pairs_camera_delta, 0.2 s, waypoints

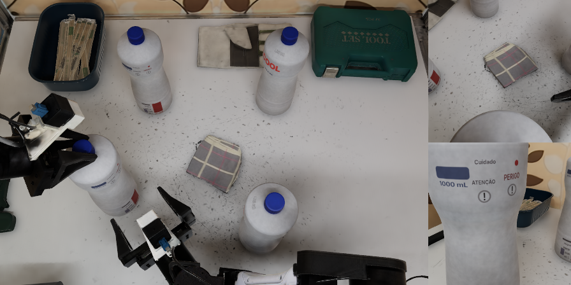R -131 119 699, -60 -74 31, 80 -54 25, 90. L -203 10 615, 69 -9 72, 49 79 -37, 30. Camera 854, -1 -40 -92

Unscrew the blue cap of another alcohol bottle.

R: position x=-8 y=+14 z=+20 rotation rx=+1.0 ry=+0.5 rz=-2.4 grip=+1 | L: position x=+0 y=+1 z=+0 rotation rx=+0.1 ry=-0.2 rz=-0.1 grip=-16
